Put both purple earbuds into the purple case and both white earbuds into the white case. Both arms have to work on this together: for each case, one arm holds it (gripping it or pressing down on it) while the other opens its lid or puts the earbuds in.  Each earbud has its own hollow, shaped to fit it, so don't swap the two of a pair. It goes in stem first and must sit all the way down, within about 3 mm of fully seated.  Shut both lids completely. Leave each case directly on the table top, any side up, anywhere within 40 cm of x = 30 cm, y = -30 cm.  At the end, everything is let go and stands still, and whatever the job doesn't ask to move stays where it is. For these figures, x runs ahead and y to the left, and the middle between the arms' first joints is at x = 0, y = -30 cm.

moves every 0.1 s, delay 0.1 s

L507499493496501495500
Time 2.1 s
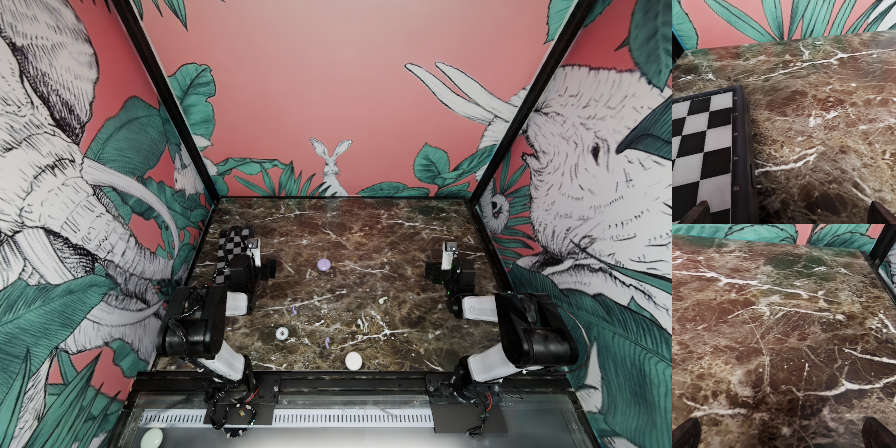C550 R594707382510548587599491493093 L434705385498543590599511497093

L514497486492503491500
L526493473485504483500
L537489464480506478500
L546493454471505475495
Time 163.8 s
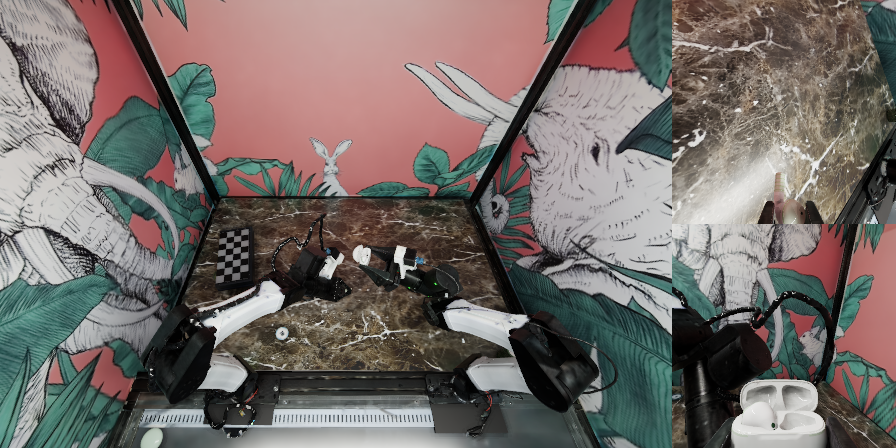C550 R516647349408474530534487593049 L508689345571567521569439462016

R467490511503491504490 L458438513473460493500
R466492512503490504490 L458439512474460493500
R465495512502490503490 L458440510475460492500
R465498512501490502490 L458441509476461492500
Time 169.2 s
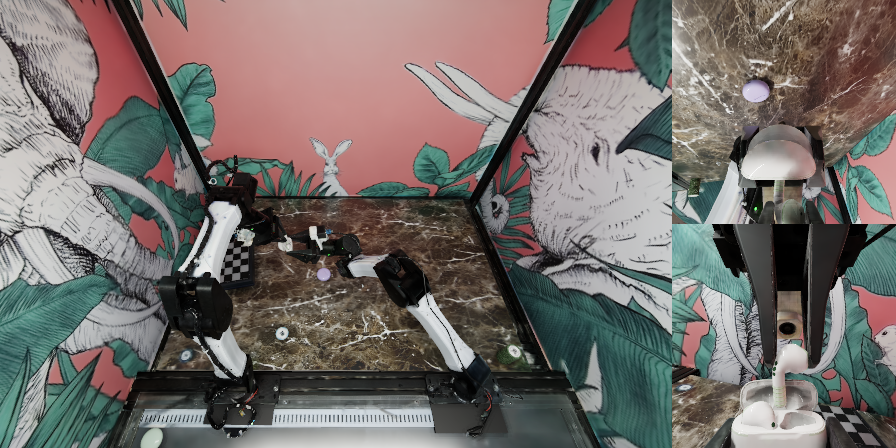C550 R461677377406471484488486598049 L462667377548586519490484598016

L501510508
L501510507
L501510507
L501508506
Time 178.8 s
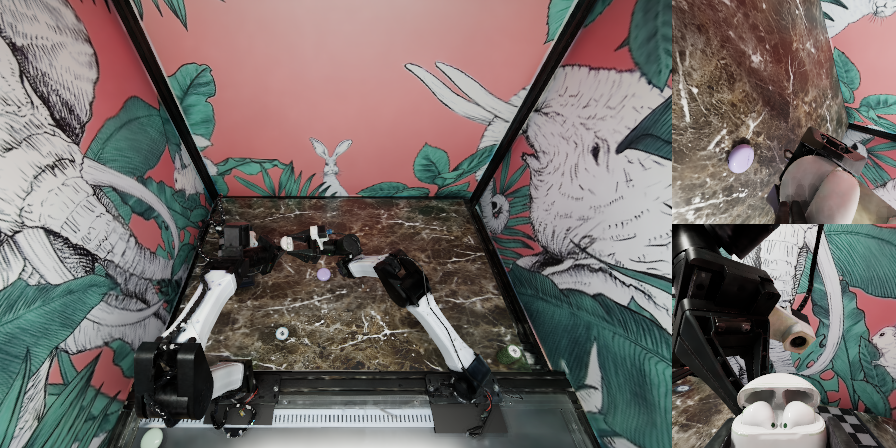C550 R462676377406470485489486598049 L461678373548562562542421545000

R499502499 L500486505503498500500
R499502499 L500487505503499500500
R499502499 L500489505503499499500
R499502498 L500491504503500499500
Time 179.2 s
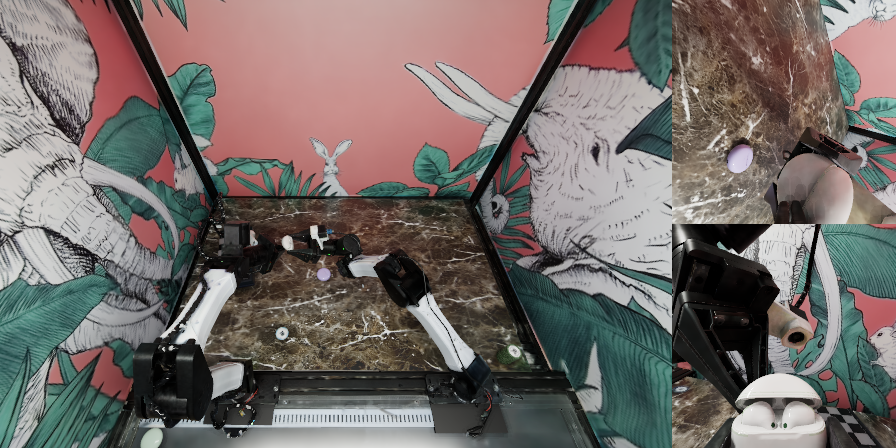C550 R462676378406470486490486599049 L460676374547562563542422546000

R499502497 L501494503503500499500
R499501498
L500509497
L500513496495501500500
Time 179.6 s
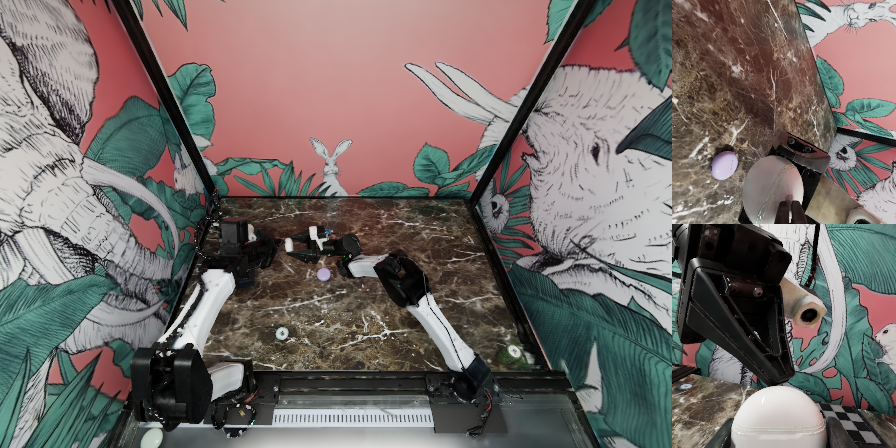C550 R462677377406471484488487598049 L460671376547557567541418541000

L500513496495500500500
L499513496495500500500
L499513496495500501500
L499513496496500501500
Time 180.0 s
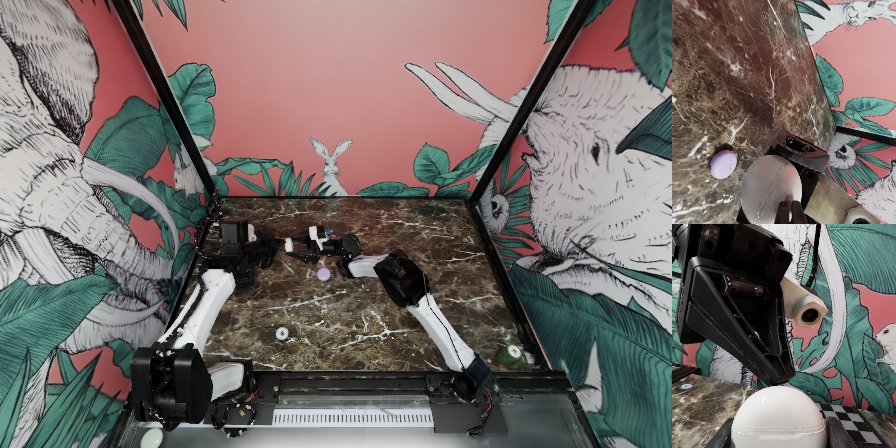C550 R461677377406471484488487598049 L461671376548557567541418541000

L500511496496500501500
L499508497
R500498501 L499506498
R500498501 L499506498
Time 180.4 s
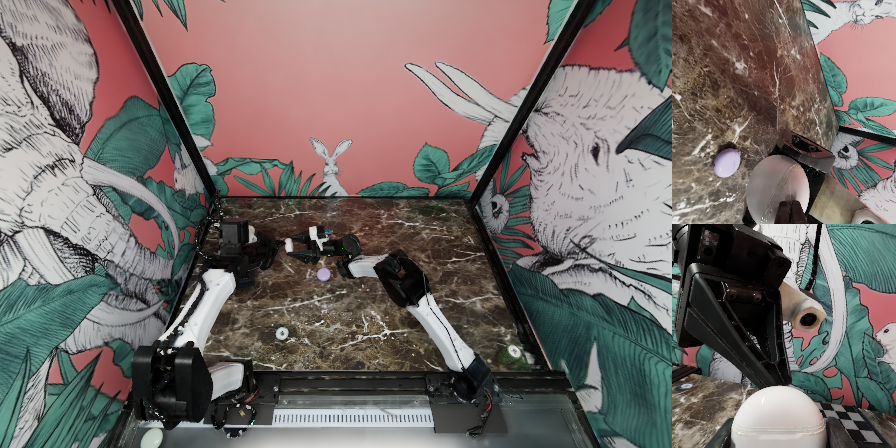C550 R462677377406471484488487598049 L461672375548558566541419542000

R500498501 L499506498
R500498501 L499506498
R500498501 L499505498
R500498501 L500504498
R500498501 L500503498
hold
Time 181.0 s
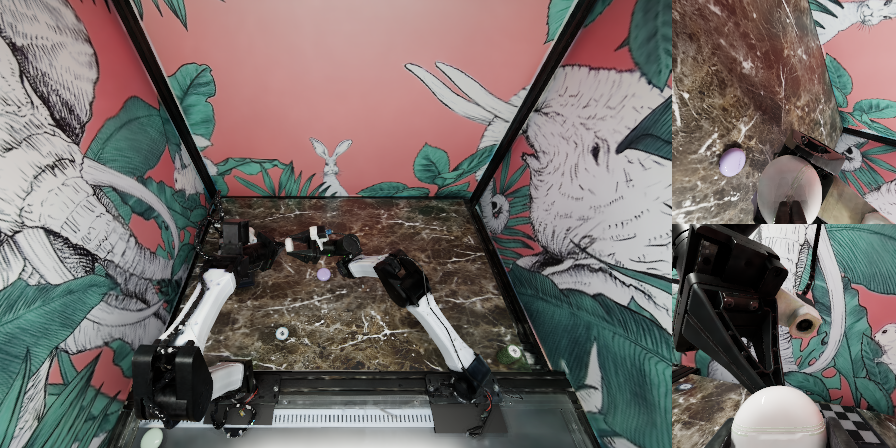C550 R462677377406470485489486598049 L460676374547562563542422546000

L501493503503501499500
L501488505505501499500
L501488505505501499500
L501488505505501499500
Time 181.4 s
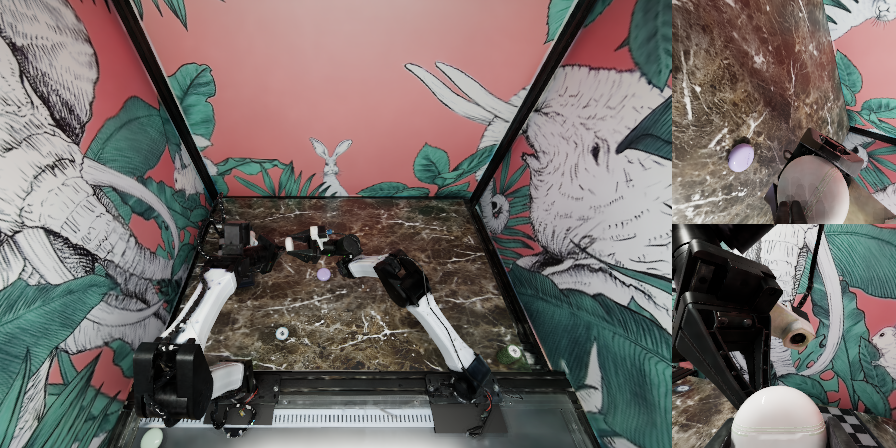C550 R462676377406470485489486598049 L460677373547563562542422547000

R499502500 L501489505505500499500
R499503500 L501489505505500499500
R499503499 L501490504505500500500
R499504499 L500490504504500500500
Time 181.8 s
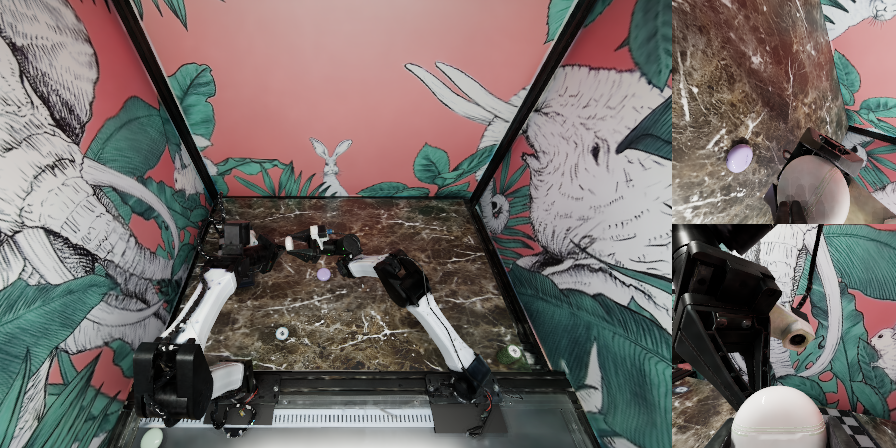C550 R462676377406469486490486598049 L460676374547562562542422546000

R502506496497499497490 L491486501503500500500
R504508493495500496490 L480482499
R515518481485505490490 L482484498
R525519470477510485490 L487494494
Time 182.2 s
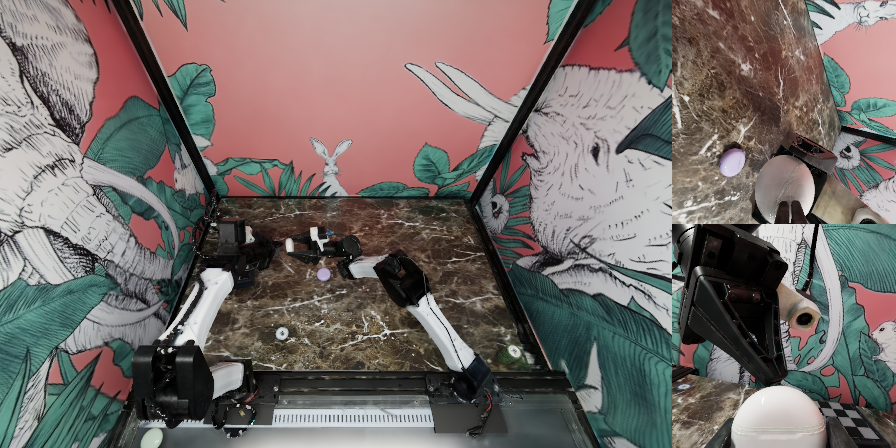C550 R463683375404474488489495599049 L456670376547557567541418541000

R534511463475515481490 L499507491495502500500
R536501464479518479490 L502512491494501500500
R537506468482520474490 L503513493494500500500
R538520470482520468490 L504514494494500500500
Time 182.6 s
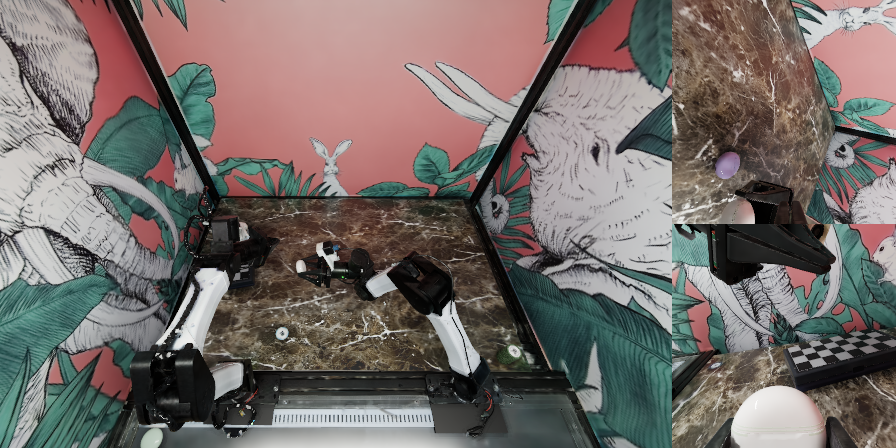C550 R474688360400498505505524597049 L456669375548556567542418539000

R538533470484519462490 L504514495494499500500
R540543468484517457490 L505515495494499500500
R543548466487515453490 L504516496494498501500
R547553464488513450490 L503517497494497501500
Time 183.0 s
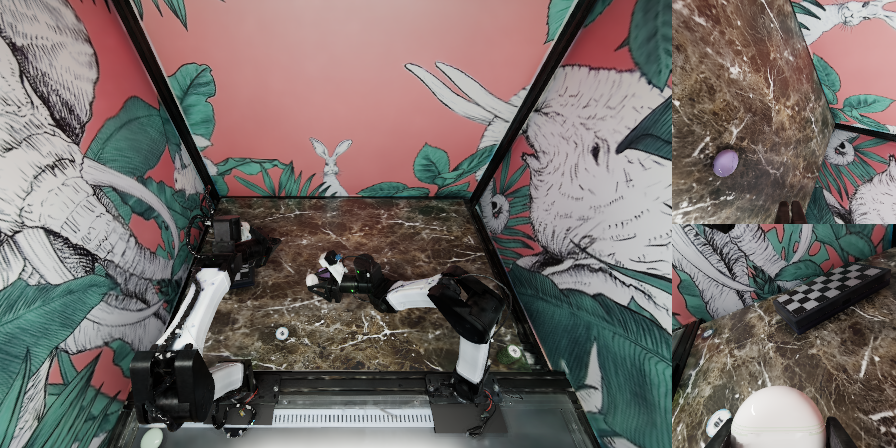C550 R482692351406529517527532591049 L458669375550556566542418538000

R551556462491510448490 L501519497494497501500
R553556461493507447490 L500520497493496501500
R550547466497504450490 L500521497493496501500
R547537471500502455490 L500521497493496501500
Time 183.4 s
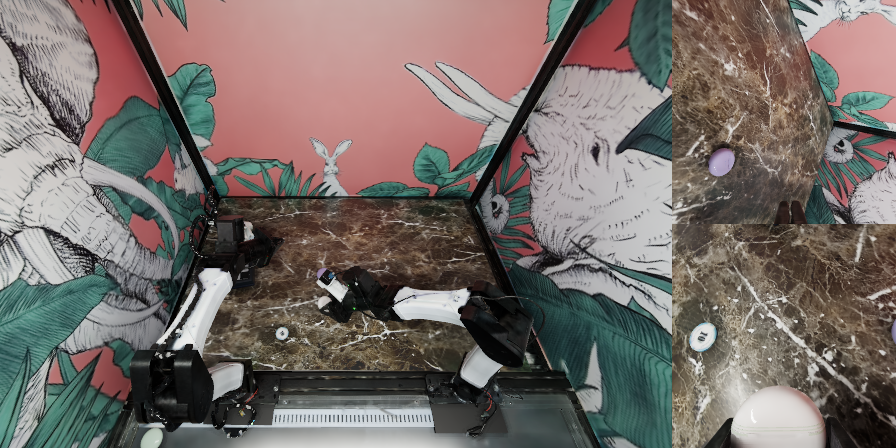C550 R493707338433571519547521586049 L460668375550555566542417537000

R541532479501501463490 L499521497493496501500
R537533484501500469490 L498521497493496501500
R527534492501501478490 L497520497493496502500
R519532496501501486490 L496520497493496502500
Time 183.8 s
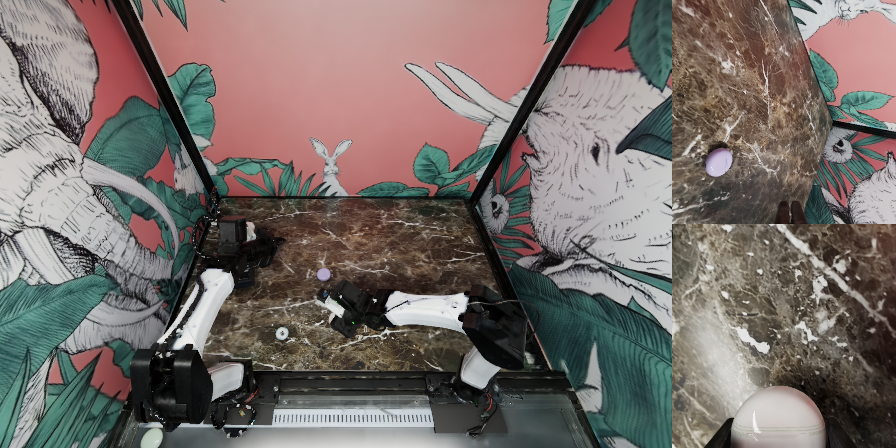C550 R503717330464591519551502586049 L462669376551555567542417537000

R511520500501501493490 L495520496493496502500
R507511501 L495520496493496501500
R505507500 L495520496493497501500
R505507500 L496518496493497501500
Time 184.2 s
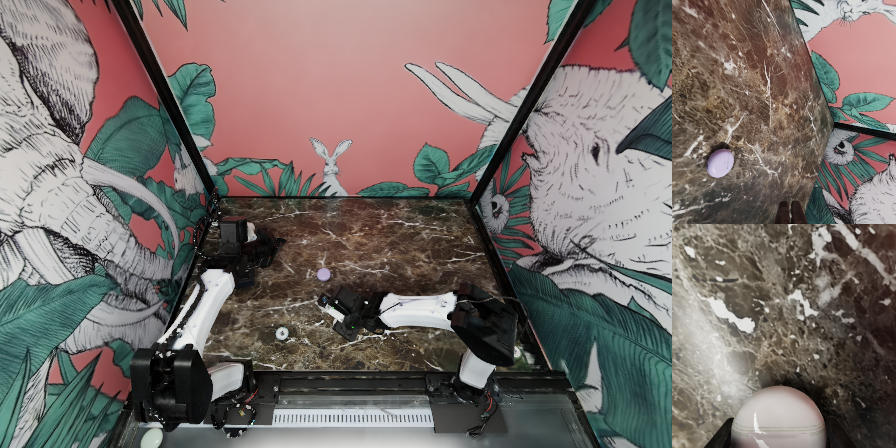C550 R505720330469593520551499586049 L461670375550556566542418539000

R505507499 L497512498495498501500
R505507499 L499509498496499501500
R504507499 L499507497497500500500
R503505500 L500505497
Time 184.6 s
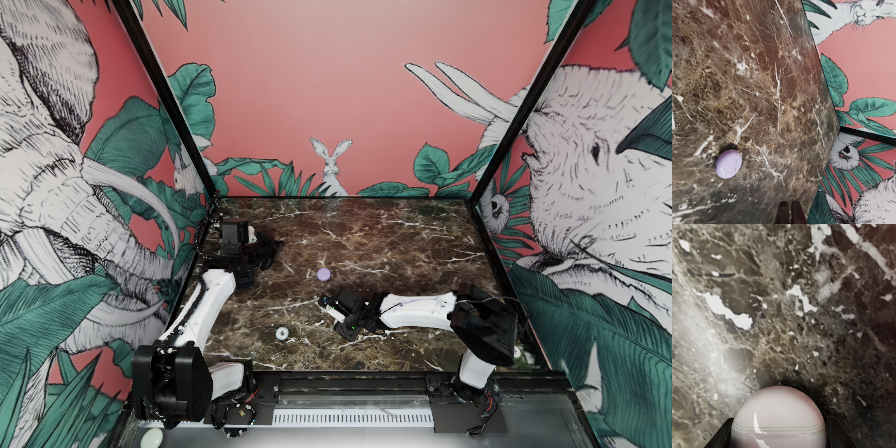C550 R505721330469593520551499586049 L460673375548559566541419542000

R502504500 L501502498
R503504499
R503504499
R503504499
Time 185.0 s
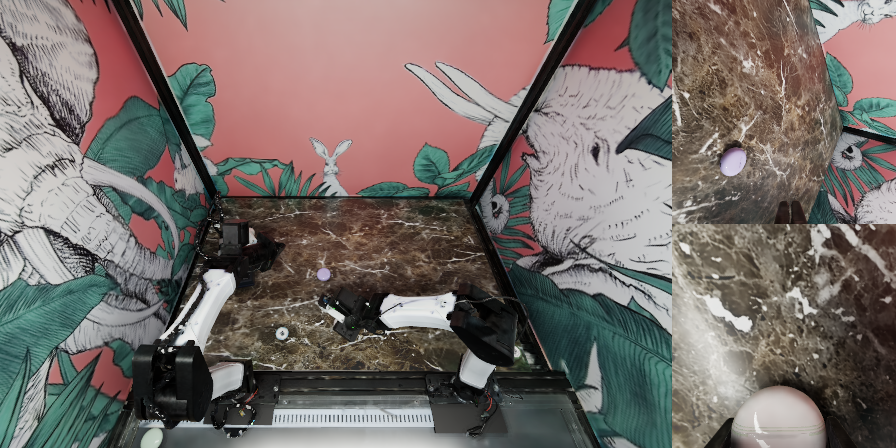C550 R505721330468593521551499586049 L460674375548560564542420544000

R503504499
R503503499 L501498500
R503504499
R503503498
R503503498
R503503498
R503503499
R503503498
R503503498499499499520
R503503498499499499520
R503502498499499499515
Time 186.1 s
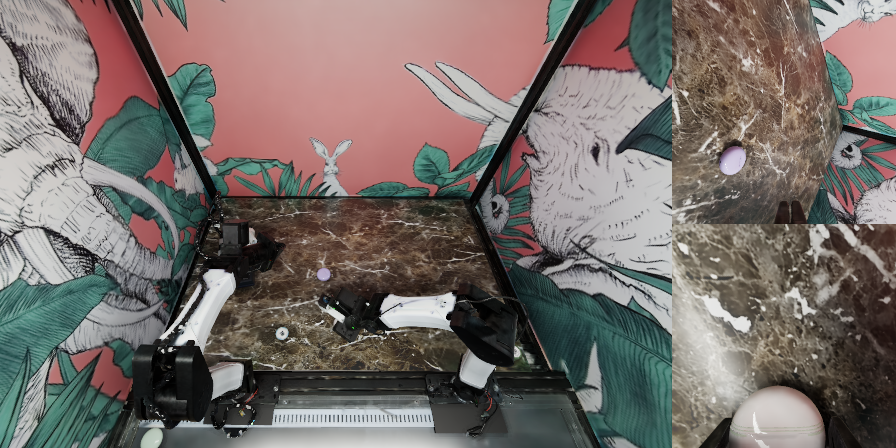C550 R505721331468592522552498586067 L461674374548560564541420544000

R503502497
R503490497
R503477496
R508459494 L500499501500500500538
R511441493 L500499501500500500538
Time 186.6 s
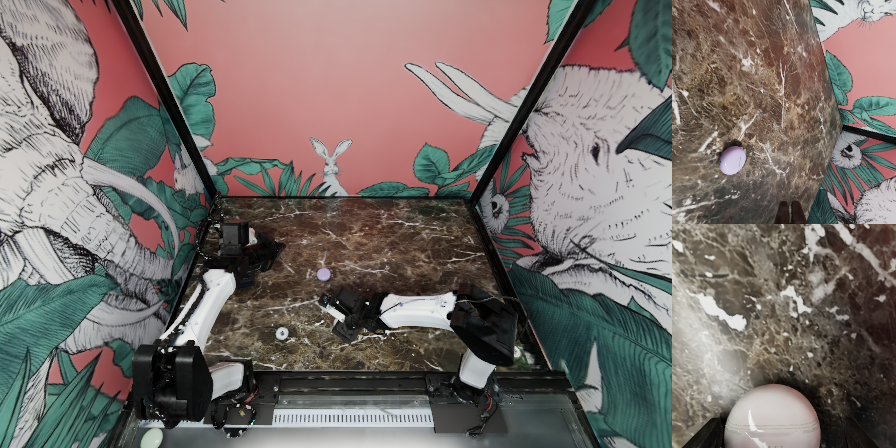C550 R507721329472594519551497586068 L461674374548560564541420544014

R510431493501500503500 L500499501500500500540
R509429494502500505500 L500499501500500500531
R509444493501500504500 L500499501500500500523
R509457493 L500499501500500501508
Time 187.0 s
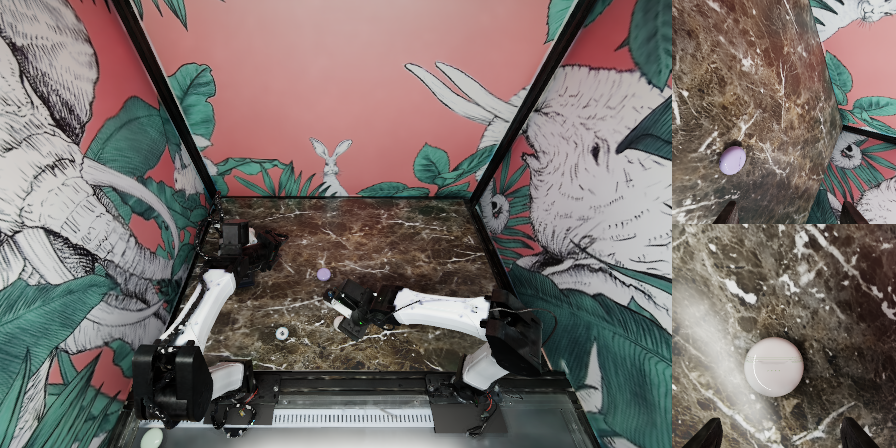C550 R511706328472594520551497586068 L461674374548560564541420544063

R505469495
R500474498501500504500
R496475500502500506500
R493474502503500507500
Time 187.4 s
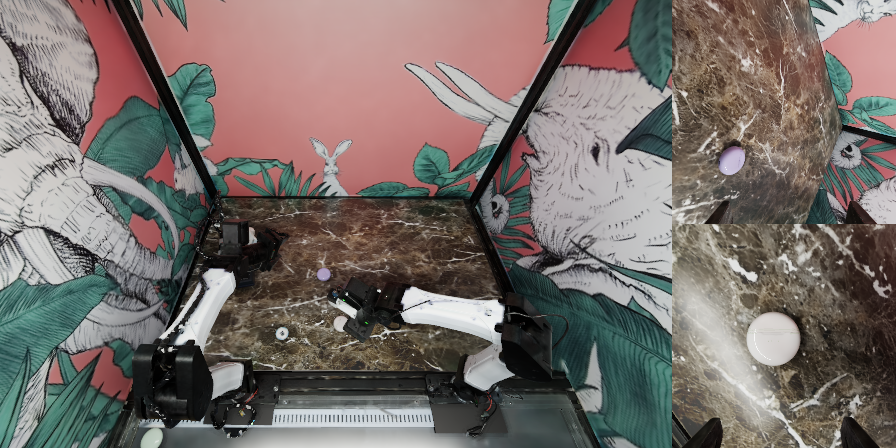C550 R514703326475595518551497586068 L461674375548560564541420544067

R491474502503500507500
R491475502503500507500
R491477502502500507500
R494485501501500505500
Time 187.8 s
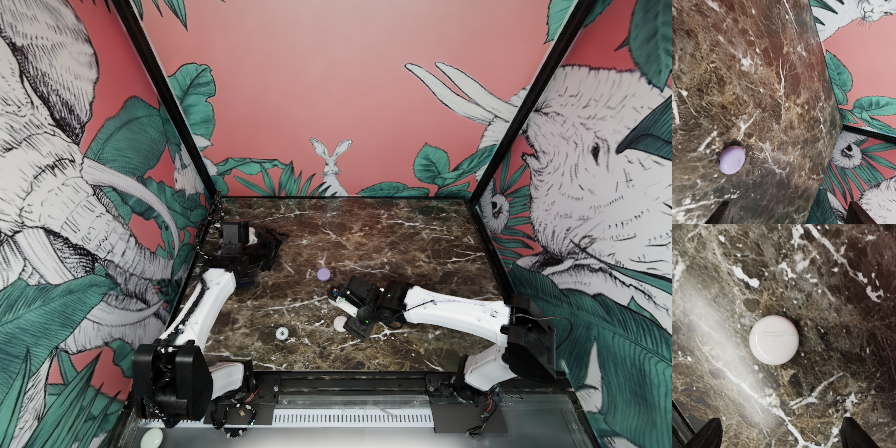C550 R513699326472594519551498586068 L461674375548560564541420544067

R497495500
hold
R500502499
R499502499
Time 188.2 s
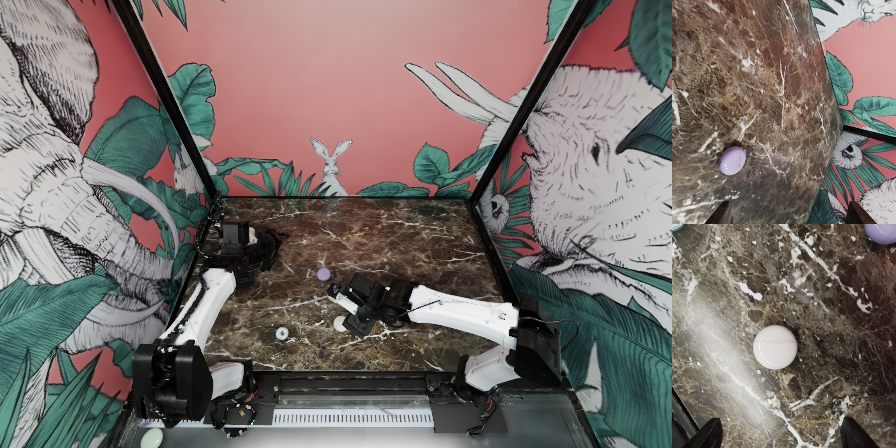C550 R512696327469593521551498586068 L461674375548560564542420544067

R499502499
R499502500
hold
hold
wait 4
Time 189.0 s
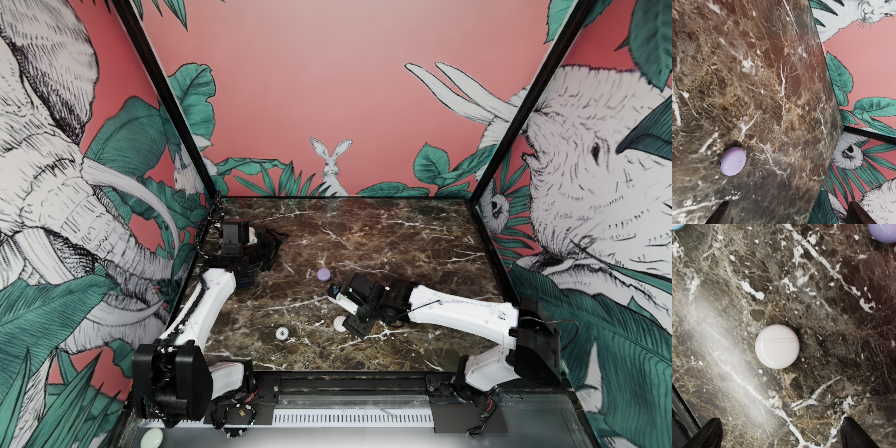C550 R512697326469593520551499586068 L460674375547560564542420544067

hold
hold
hold
hold
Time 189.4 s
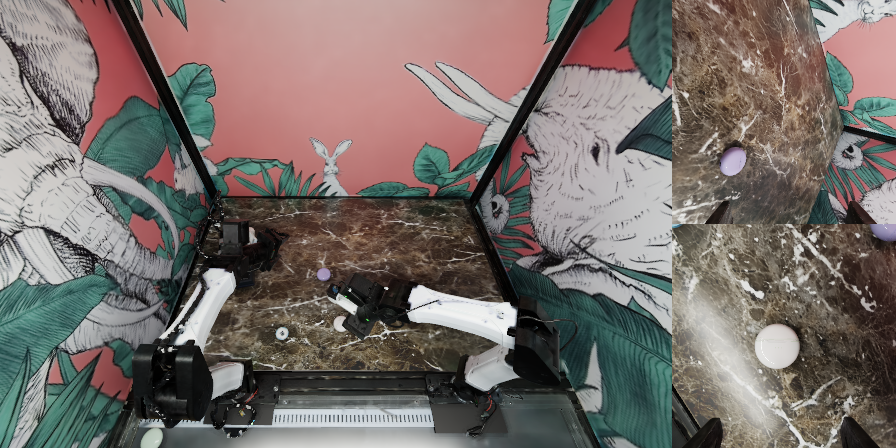C550 R512697326470593520551499586068 L460674375547560564542420544067

hold
hold
hold
hold
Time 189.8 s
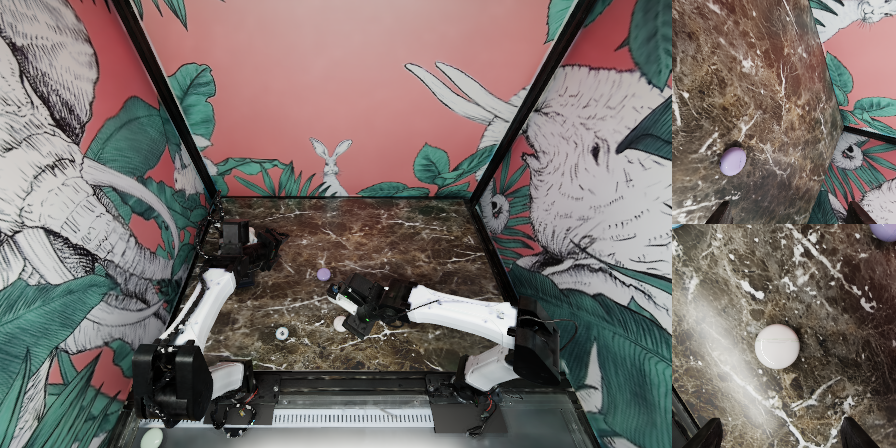C550 R512697326470593520551499586068 L460674375547560564542420544067

hold
hold
hold
hold
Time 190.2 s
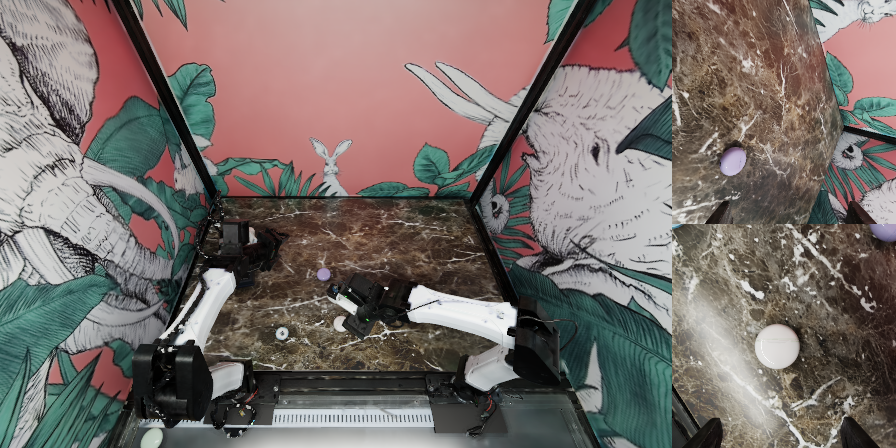C550 R512697326470593520551499586068 L460674375547560564542420544067

done
